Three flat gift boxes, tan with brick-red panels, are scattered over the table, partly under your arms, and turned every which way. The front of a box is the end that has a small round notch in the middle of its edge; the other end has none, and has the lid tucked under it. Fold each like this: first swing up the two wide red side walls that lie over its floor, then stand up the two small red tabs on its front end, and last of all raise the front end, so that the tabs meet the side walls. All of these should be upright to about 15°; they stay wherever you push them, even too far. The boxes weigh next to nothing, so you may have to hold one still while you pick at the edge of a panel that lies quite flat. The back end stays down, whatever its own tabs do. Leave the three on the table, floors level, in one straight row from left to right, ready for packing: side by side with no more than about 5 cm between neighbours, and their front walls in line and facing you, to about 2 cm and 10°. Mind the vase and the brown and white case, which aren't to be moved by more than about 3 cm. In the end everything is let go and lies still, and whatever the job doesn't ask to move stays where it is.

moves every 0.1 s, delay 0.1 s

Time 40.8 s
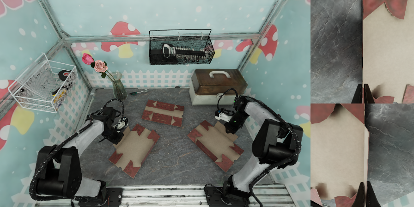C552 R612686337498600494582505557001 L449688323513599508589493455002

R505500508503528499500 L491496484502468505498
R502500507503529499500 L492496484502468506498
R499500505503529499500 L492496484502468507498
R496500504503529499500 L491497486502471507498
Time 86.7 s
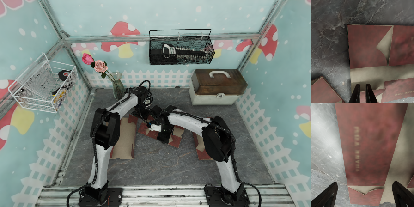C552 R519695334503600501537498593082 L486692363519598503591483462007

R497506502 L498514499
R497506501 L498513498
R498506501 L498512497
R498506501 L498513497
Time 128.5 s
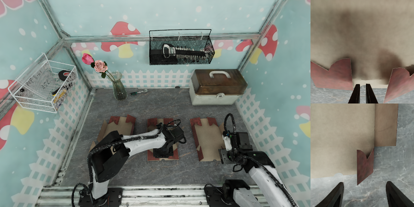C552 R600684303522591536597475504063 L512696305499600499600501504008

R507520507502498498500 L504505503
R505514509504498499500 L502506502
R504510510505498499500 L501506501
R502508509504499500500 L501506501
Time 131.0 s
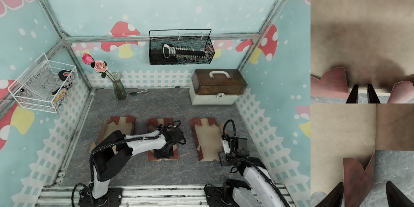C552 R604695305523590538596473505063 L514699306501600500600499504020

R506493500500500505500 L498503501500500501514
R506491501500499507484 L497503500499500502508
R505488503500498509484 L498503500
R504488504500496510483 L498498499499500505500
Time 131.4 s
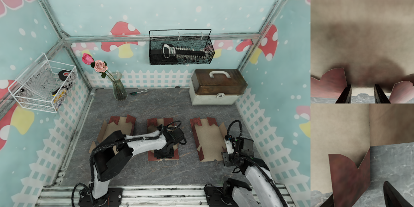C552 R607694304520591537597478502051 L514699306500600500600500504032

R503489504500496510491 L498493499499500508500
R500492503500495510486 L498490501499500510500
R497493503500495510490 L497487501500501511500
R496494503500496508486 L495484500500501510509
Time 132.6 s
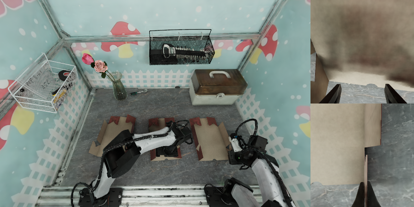C552 R608692305505593536600493505001 L514694306484599498599516505067

R500489504486500499500 L486485499501501499507
R502486507480500498500 L484481499502501498514
R503490503477502497500 L485475502503501495511
R503495498474504497500 L487471504503501494508
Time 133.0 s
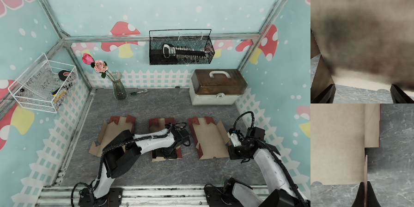C552 R607688309503597525599495509001 L510697304481598496598519504084

R503494496474504496500 L488473504503501495500
R504495496473504496500 L492476504502502496500
R504495496473504495500 L495478502502502497500
R503496494475503495500 L499469502502502494491
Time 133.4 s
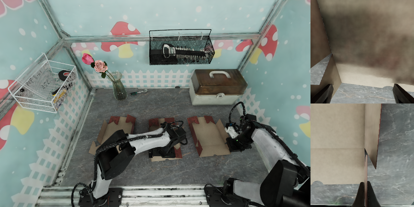C552 R607685312503600502599497510001 L508695305483599497598517505089

R503496492477503495500 L501461502502501491491
R503497490480502496500 L503456502502501489494
R503497489483502496500 L503456502502501489500
R503499488487502496500 L505463500506501491490
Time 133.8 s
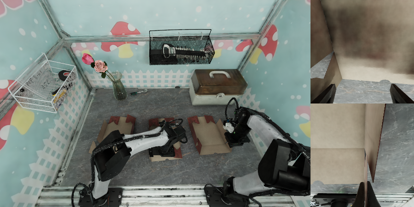C552 R607683315504599485600497510001 L509691305488599498599512505080

R502499488490501496500 L507469500510502492491
R502500488492501496500 L508473500512502493495
R503501490493500496500 L508476500514501494490
R503501491494500496500 L508478502515500494490
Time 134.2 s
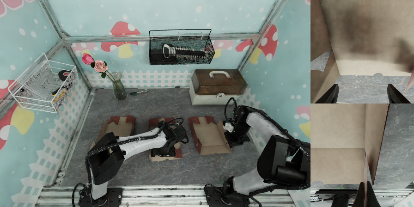C552 R607683314504598480600497508001 L512688305494600506600506504067

R503501492494500497500 L507478504516500494495
R502501493495500497500 L505477505514499494500
R502501495497500498500 L503476506511499495500
R501500497 L501476507508499495500
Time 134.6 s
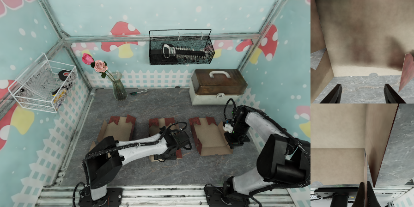C552 R608683312507597476599495509001 L514688304496599515600504503062

R501500498 L499476506506499496500
L498477504505500496500
L497477503504500497500
L497479502503500497500
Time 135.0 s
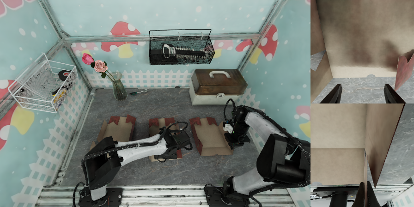C552 R608683312508597475599494509001 L514686305498598519600501504062

L497486501
L498494500
hold
hold
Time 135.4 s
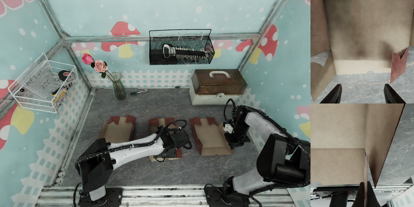C552 R608683312508597475599494509001 L514682305499598520600500504062

hold
L502499501
L502499501
L502499501
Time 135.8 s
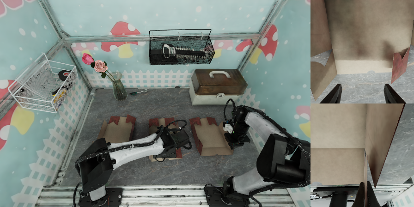C552 R608683312508596475599494509001 L513682305499598520600501504062

hold
hold
hold
hold
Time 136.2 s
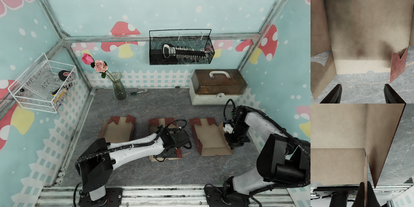C552 R608683311508596475599494509001 L514682305499598520600500504062

hold
L512502500501499493500
L522503501501498485500
L531503502501497478500
L534503501501496475500
L539501502501496472500
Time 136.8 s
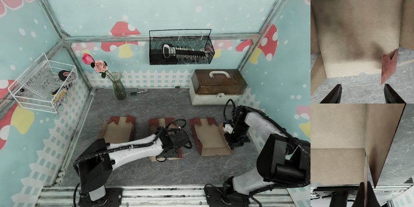C552 R608683311508596475599494509001 L518683306509597522599490505062

L542499502501496470500
L538512502500497477500
L534524502500498484500
L525522502500499490500
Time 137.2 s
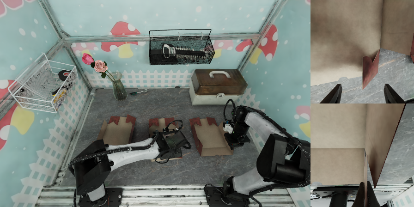C552 R608683311508596475599494509001 L528685307531592525594467508062

L520531499499499495500
L516535498498499497500
L512529498498500498500
L506522497
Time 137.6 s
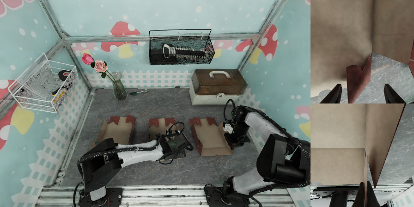C552 R608683311508596475599494509001 L533691308533591525593464508062

L505512497
L506508497
L506506496498500500500
L507502497498500502500
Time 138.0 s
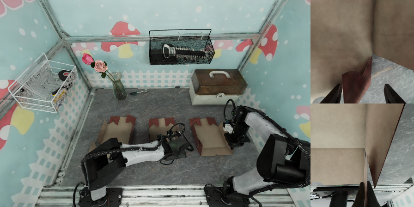C552 R608683311508596475599494509001 L534693308534591525593463508062

L509501497498500506484
L509500498497499510484
L506504498497499514482
L501508497497499517490
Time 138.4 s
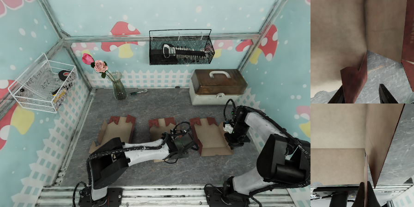C552 R608683312508597475599494509001 L539690309531592525594466508044

R500500500500500500520 L497511496497499518488
R500500500500500500520 L495512496497498519493
R500500500500500500514 L493513496497498520489
L491514496497498520493
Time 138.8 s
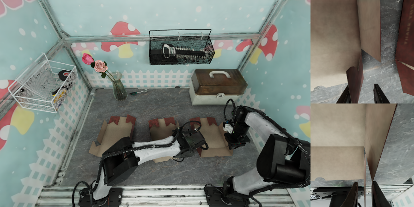C552 R608683312508597475599494509020 L542689309519595523597478508029

R500488490 L488514496497498516489
R501477480 L485514495498498512492
R500478480 L486513496498498508500
R497483481502500503500 L490512497499499506500
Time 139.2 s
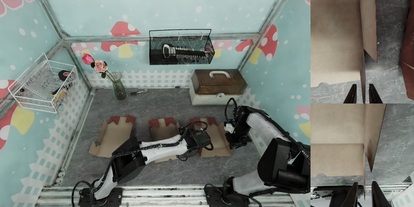C552 R608679311509597479599493509020 L542689309509597522599489509017

R494491485504501505500 L493512498499499504500
R492493487508501507500 L495511499499499504483
R490492491511502508500 L495511499499499503483
R486495495513496508500 L496510498499500503500
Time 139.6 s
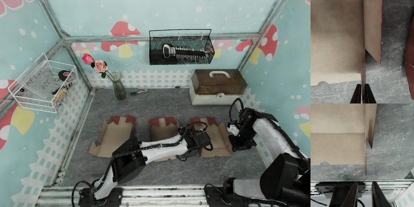C552 R607675305505599488600496506020 L542689309508597522599490509002

R483499499513490508500 L493511497499500504500
R480502502513485507500 L493510497499500504521
R480502505514483507500 L493510498499500504521
R480502506515482506500 L495507498499500503515
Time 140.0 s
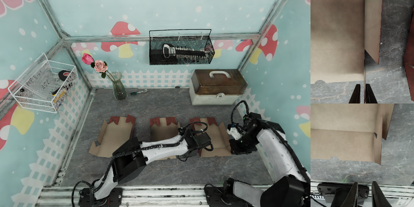C552 R603674303500600499599500513020 L541691308505597522599492510014

R479501506516481506500 L502494501
R478501507516481506500 L506471502501500496500
R478500507515481506500 L507456503501500495500
R484500508511486505500 L509456503502500495500
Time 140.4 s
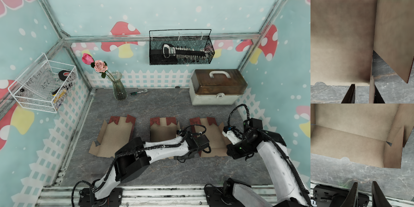C552 R597675302495599514596501530020 L538694307499598519600499510021

R490500508509468499500 L509452503502500494500
R494500509509449493500 L505452502502500495500
R496500507508440490500 L490456501504500496511
R496500506508438489500 L476462499506500497511
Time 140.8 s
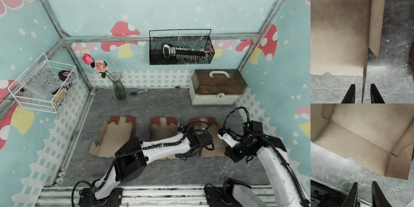C552 R595675303491598519582496557020 L539686307499598520600499510024

R497500505507441489500 L463467498508500499506
R497501505507442490500 L462466498510500498511
R497501505507442490500 L466468500512501496511
R496501504507443490500 L468471500512501496506
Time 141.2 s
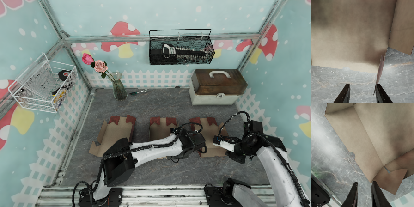C552 R595675304491597521531483594020 L522683304490597523599507510042

R498505505509459493525 L469474500513501496500
R499509505512474496525 L470476500513502496500
R500511505513486499512 L472478501512501495500
R500507507511492500500 L484479503510501494500
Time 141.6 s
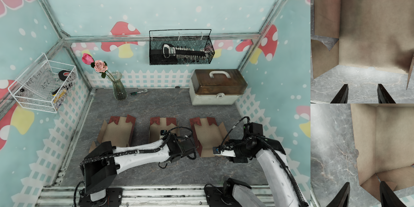C552 R595677303490596526498474596044 L508681301485594531599513509042

R500505510510495501525 L489480505510501493500
R500504510509496502525 L491483505509501493500
R500505508509498502513 L490484504508501494500
R500503508508498502500 L493482504508501493500
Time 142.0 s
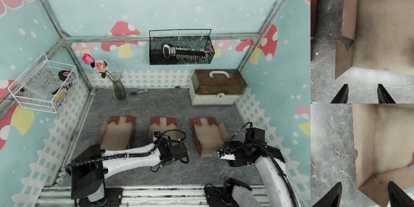C552 R595679304490594533496467594068 L502681301483592535599514510042

R499503508507498502500 L497482505507501493500
R499502508506498502500 L498483505506501493500
R499502506505499502500 L500483505506501493500
R499501506505499502500 L499484504506501493500
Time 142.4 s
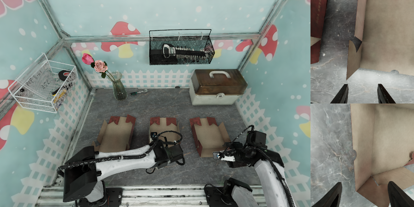C552 R596681305489592538495461592068 L497681301482591538598515510042

R499501506504499502500 L499484504506501493500
R499502505504499502500 L500484504506501493500
R499501505503499502500 L503484505505501493500
R499500504503499502500 L506484505505501493500
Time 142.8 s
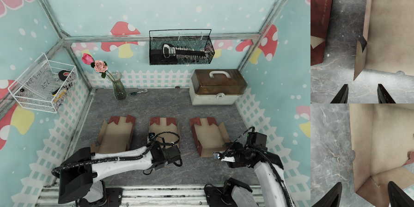C552 R596681305489591540495459591068 L495681300482590539598516510042

R499499505 L508484505504501492500
R499499504 L508485505504501492500
R498500504 L508485504504501492500
R499500503 L508485504504501493500
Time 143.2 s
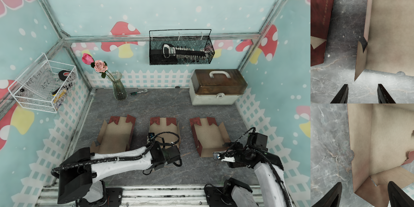C552 R596681306489590542494457590068 L495681301482590540598515510042

R499500502 L506486504503501494500
L505491503502501496500
L504495502
L503498502
